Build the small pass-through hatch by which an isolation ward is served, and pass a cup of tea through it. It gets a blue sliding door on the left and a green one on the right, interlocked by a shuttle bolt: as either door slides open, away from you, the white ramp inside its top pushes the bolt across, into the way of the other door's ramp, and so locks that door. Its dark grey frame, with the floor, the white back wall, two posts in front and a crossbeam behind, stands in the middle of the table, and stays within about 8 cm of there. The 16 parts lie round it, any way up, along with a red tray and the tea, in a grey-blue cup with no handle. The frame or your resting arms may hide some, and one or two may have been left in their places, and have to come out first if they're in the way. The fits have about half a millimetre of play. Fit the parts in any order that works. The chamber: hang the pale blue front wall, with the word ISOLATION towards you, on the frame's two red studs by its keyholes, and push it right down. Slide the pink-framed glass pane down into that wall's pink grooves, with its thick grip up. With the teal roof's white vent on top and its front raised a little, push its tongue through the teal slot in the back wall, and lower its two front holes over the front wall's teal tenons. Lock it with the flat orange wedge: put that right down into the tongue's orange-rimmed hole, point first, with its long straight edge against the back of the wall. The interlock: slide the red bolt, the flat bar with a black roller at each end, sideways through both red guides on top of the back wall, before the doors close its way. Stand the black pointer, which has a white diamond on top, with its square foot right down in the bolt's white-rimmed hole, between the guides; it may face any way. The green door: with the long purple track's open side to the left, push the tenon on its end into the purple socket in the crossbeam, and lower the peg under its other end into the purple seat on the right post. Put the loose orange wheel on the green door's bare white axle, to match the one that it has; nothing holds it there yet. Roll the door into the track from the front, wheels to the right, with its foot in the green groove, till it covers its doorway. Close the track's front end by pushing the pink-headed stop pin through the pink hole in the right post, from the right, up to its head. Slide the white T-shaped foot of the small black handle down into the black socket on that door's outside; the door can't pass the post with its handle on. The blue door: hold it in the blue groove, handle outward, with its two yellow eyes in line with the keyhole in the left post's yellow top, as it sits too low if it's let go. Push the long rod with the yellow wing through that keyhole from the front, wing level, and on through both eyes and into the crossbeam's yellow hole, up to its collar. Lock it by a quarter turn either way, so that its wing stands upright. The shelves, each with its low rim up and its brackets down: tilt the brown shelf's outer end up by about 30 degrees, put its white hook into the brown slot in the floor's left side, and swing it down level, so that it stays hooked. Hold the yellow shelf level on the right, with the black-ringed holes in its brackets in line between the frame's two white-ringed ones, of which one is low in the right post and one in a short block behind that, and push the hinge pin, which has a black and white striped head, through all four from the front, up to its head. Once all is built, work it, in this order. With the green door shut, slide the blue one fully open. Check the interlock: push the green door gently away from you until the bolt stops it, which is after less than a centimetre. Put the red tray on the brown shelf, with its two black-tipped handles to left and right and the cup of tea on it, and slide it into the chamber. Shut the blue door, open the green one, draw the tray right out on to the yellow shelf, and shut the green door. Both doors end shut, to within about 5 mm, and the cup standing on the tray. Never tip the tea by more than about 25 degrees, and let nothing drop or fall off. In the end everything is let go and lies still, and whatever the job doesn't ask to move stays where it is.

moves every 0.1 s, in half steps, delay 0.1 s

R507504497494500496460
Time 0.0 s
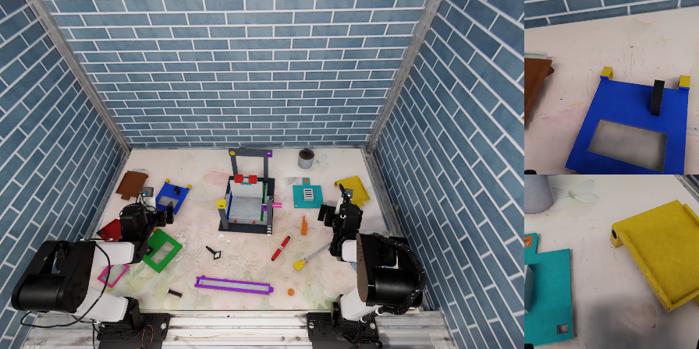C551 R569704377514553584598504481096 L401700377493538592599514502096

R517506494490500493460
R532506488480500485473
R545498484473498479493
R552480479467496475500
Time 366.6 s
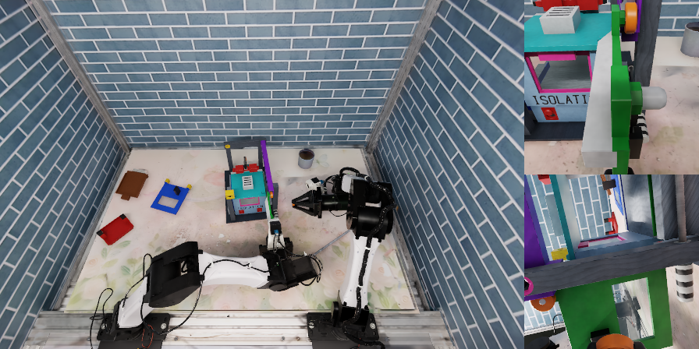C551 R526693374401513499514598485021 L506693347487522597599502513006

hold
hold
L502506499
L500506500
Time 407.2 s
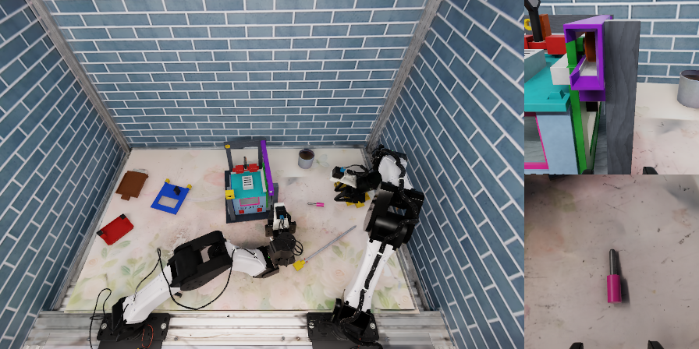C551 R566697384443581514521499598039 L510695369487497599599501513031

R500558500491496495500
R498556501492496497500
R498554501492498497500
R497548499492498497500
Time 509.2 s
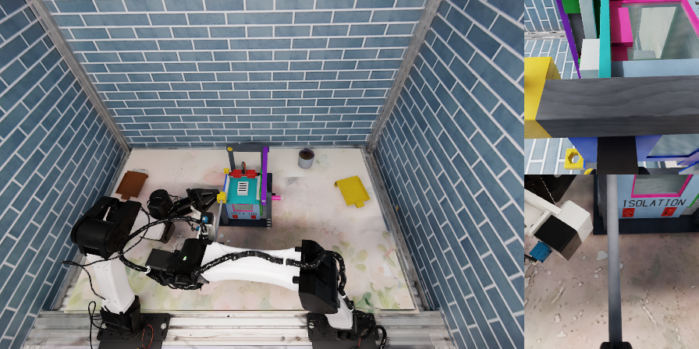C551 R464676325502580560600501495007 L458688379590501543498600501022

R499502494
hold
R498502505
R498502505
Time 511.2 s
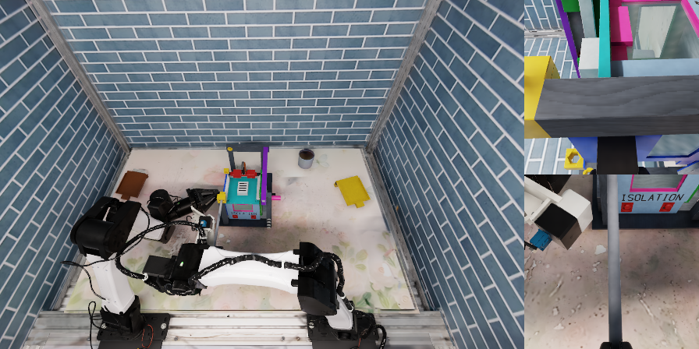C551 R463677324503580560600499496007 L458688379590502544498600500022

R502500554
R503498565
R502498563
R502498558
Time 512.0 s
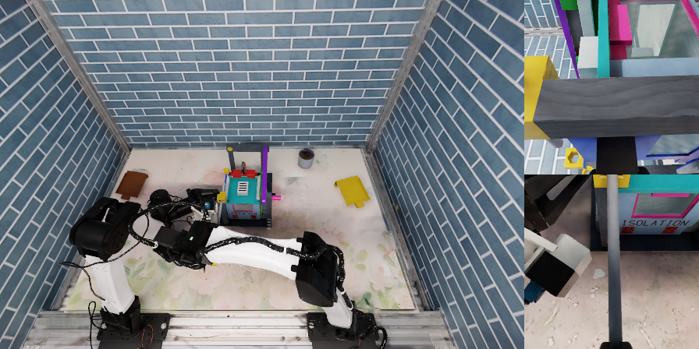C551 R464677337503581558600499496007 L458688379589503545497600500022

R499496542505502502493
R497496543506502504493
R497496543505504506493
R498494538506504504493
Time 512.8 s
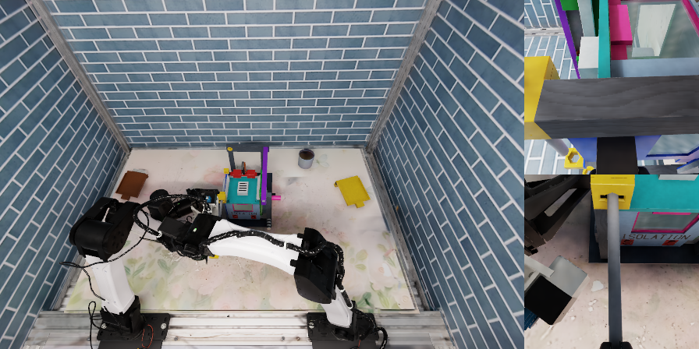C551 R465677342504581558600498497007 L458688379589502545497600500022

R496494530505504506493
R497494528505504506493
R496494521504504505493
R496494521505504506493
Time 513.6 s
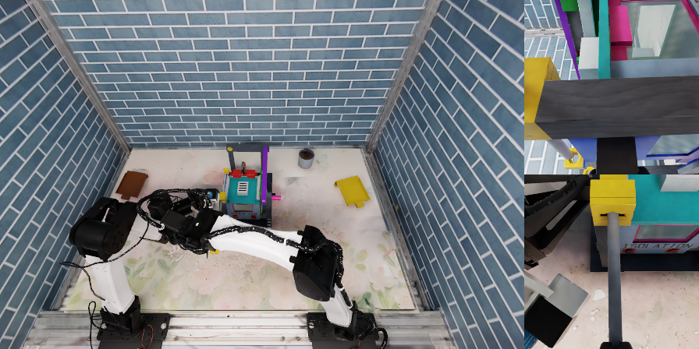C551 R464677346503581558600500496007 L458688379589502545497600501022

R499494503
R498494501
R500494500
R500494500
R500494500
R500494500
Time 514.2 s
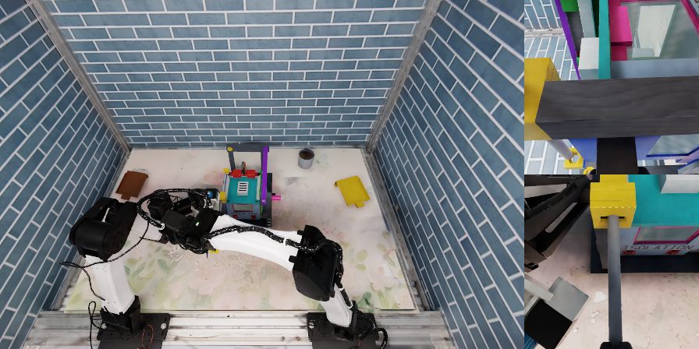C551 R464677346503581559600500496007 L458688379589502545497600501022

R500494500
R500494500
R500494500
R500494500
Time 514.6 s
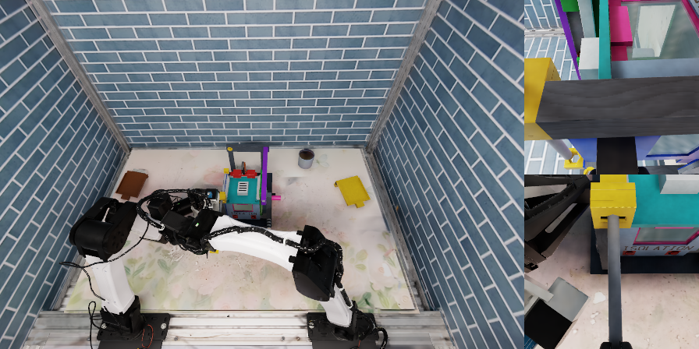C551 R464678346503581559600499496007 L458688379589502545497600501022

R500494500
R500494500498500501493
R500494500
R500496500495500502493
R499496498492500501493
R499496498492500501493
R499496498489500500493
R499496498490500502493
R499498498490500502493
R499498498492500501493
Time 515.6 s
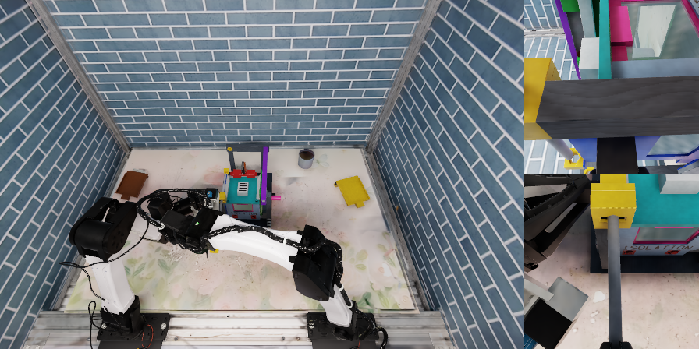C551 R464677346503581558600499496007 L458688379589502545497600501022

R499498498492500501493
R499500498494500501493
hold
hold
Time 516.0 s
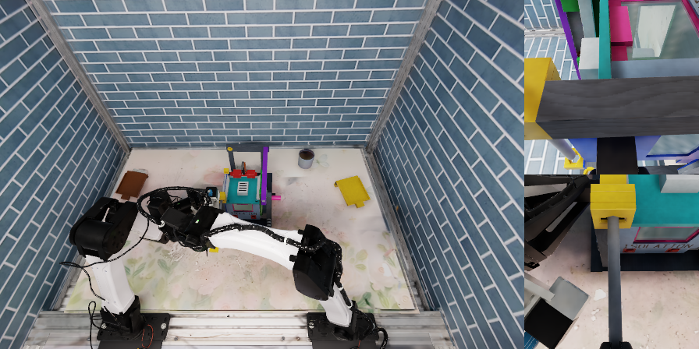C551 R464677346503582556600500496007 L458688379590502545497600501022

hold
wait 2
R500504504
R500504511
R500504515500500500493
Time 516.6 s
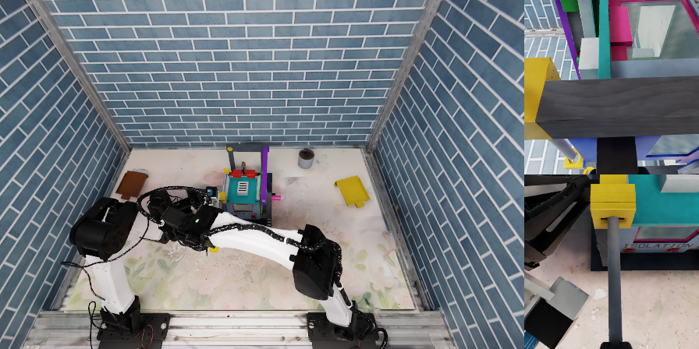C551 R464677346503583556600500496007 L458688379590502545497600501022

R501506522
R502506528504500500493
R500506533
R500506539
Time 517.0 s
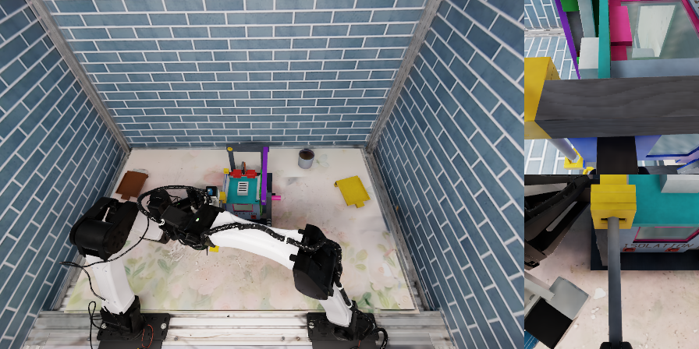C551 R464676346503583556600499497007 L458688379590502545497600500022

R500506544
R499506547
R498506545
R499504538
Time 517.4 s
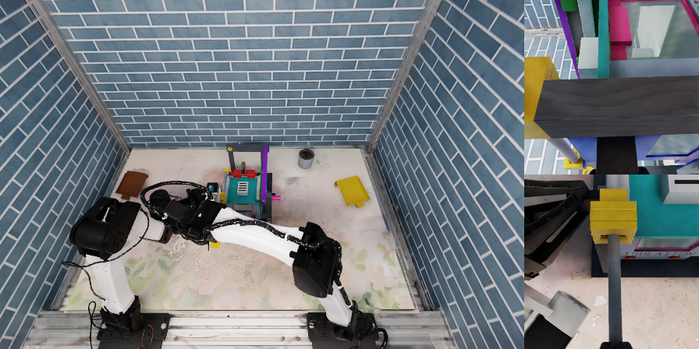C551 R464677351502583556600501495007 L458688379590502544497600500022

R502504534
R501504522
R501504508
R501504502
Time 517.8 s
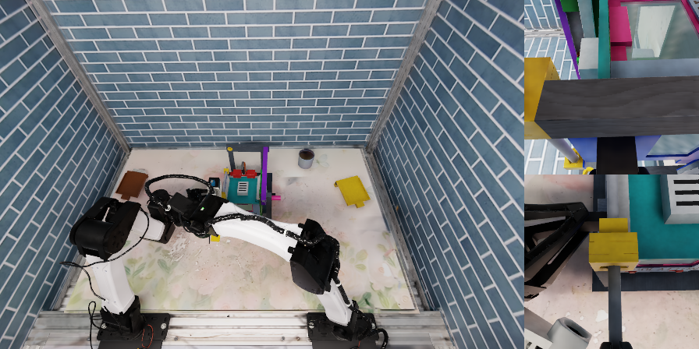C551 R464677354502582557600501495007 L458688379590502544497600500022

hold
R501504502
R501504502
R501504502
R501504502
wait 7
R500502500499500498515
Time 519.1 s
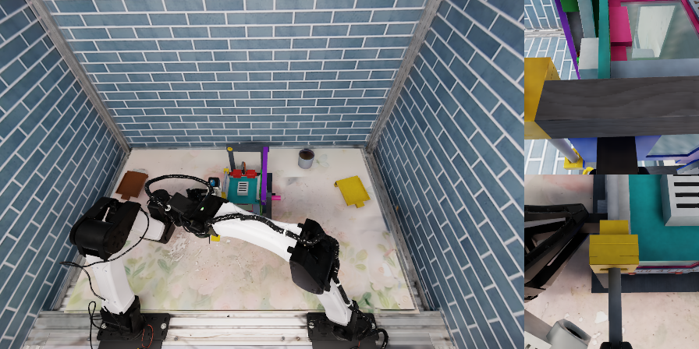C551 R464677355502582557600501495007 L458688379590502544497600500022

R500502500499500498515
R500504496497500499513
R505512487491500500500
R506514484488502499500
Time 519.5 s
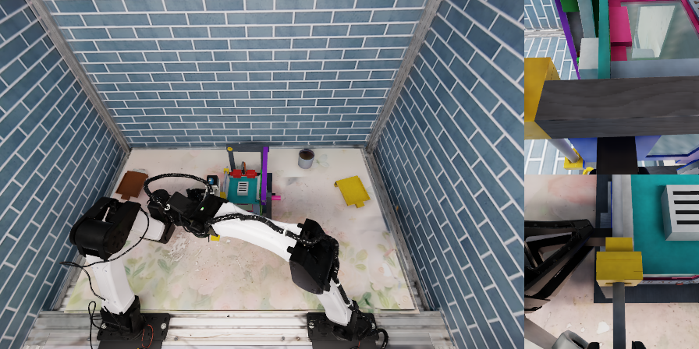C551 R464675357502579561600501496021 L458688379590502544497600500022

R506514484488502499500
R503502472489500500500
R499486463492500501500
R497456449
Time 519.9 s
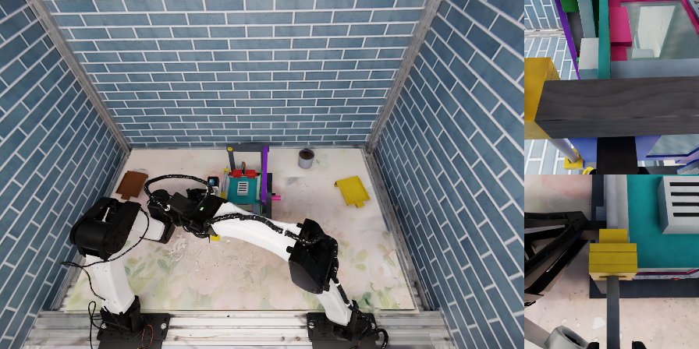C551 R465675354504581558600499495021 L458688379590502544497600500022

R494432434
R506416416504504500500
R525414405510508493500
R537436411525514487500
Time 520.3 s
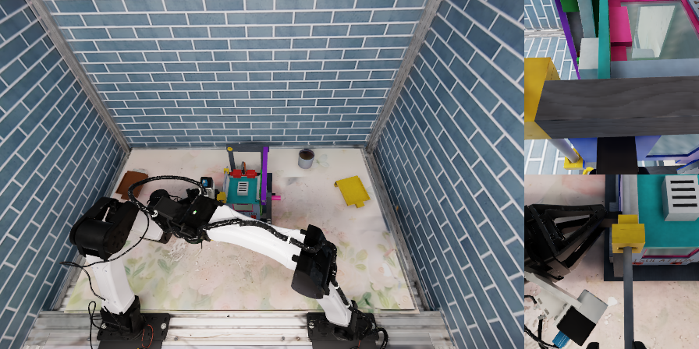C551 R461664343499580560600504497021 L458688379590502544497600500022

R540456423538520483500
R530488431548520485530
R515506436554516489530
R511508462543512494516
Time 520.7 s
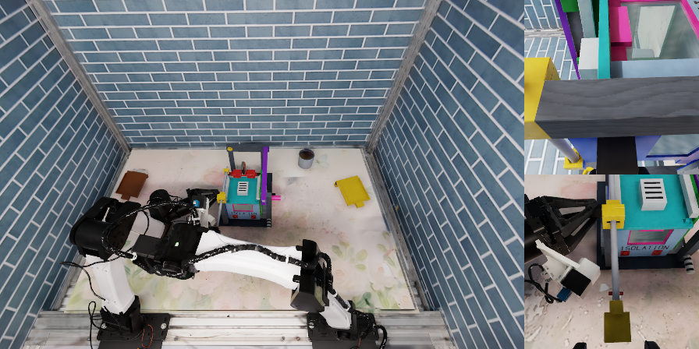C551 R462661327506567574600499493051 L458688379590502544497600500022

R506520464540506497500
R503524463540502502500
R502526460540498502500
R495530460538494502500
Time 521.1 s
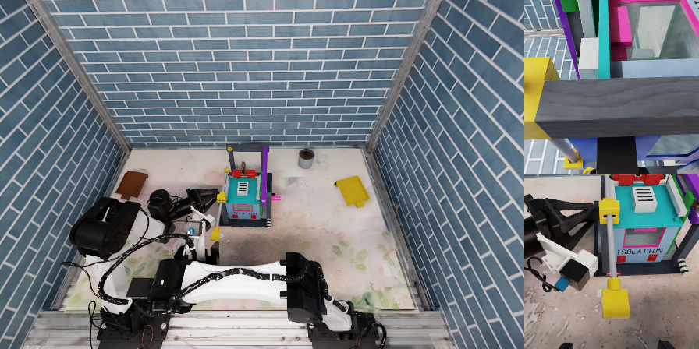C551 R461665321507555583600499492051 L458688379590502544497600500022

R499532474537494503500
R503530488533494505500
R503524492528494505500
R500512496522496505500
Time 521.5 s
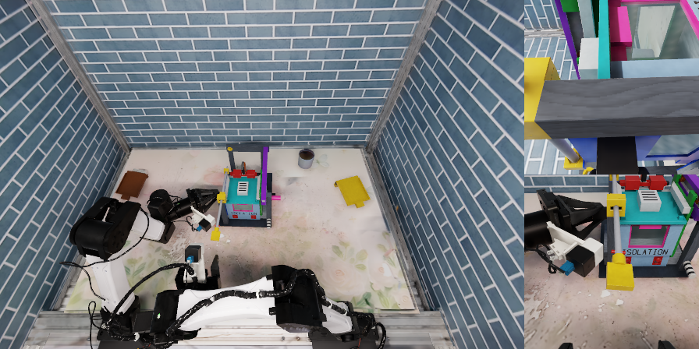C551 R461672316503542590600501496051 L458688379590502544497600500022

R501502502517498503500
R506502508515498500500
R513504514513500494500
R515504518512500492500
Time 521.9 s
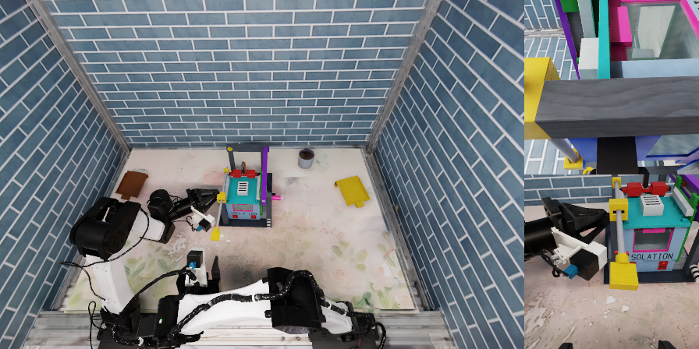C551 R461673316502539592600503497051 L458688379590502544497600500022

R515500518511500495500
R516500521511502495500
R514496516508500494500
R511492510508500494500
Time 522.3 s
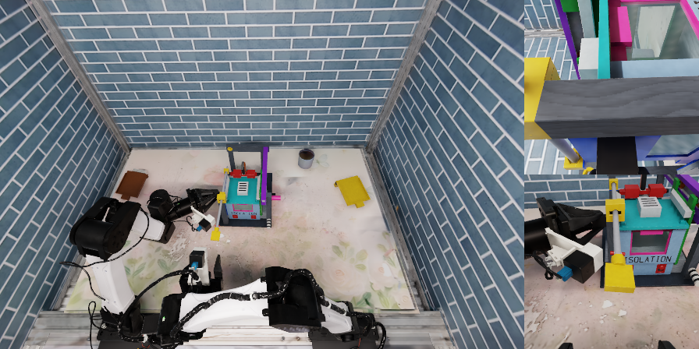C551 R462674318503537593600503495051 L458688379590502544497600500022

R511492506506498495500
R511490506506498495500
R511492506506498493500
R511488506506498493500
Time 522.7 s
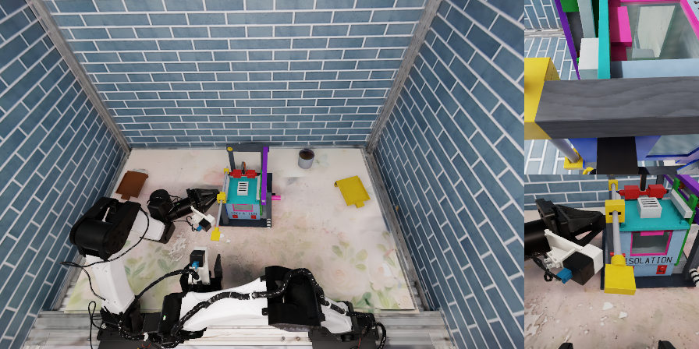C551 R462675319503536593600503496051 L458688379590502544497600500022

R511488504505500496500
R508486503
R507486501
R507490501
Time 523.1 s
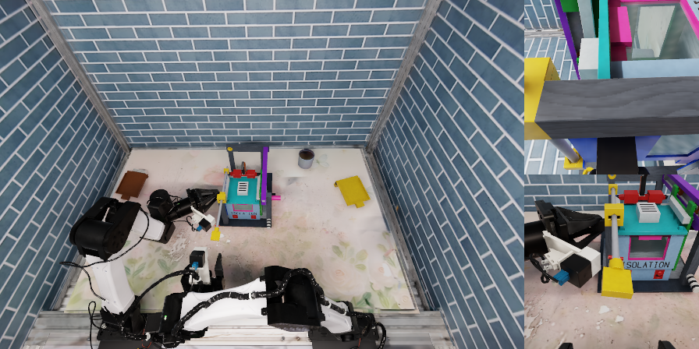C551 R462674319504534594600500496051 L458688379590502544497600500022

R504492500
R503494501
hold
hold
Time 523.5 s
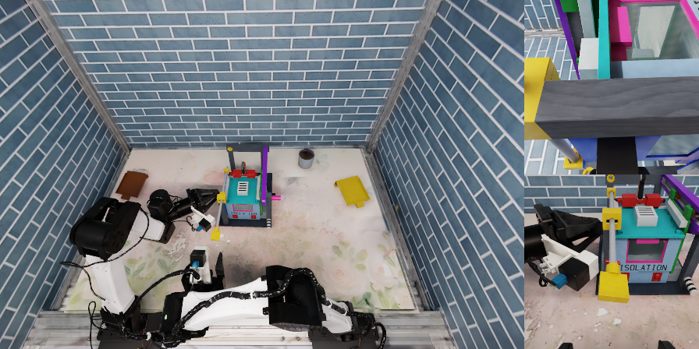C551 R463673319504534594600500496051 L458688379590502544497600500022

hold
hold
R499502512501500506500
R500506524499500513500
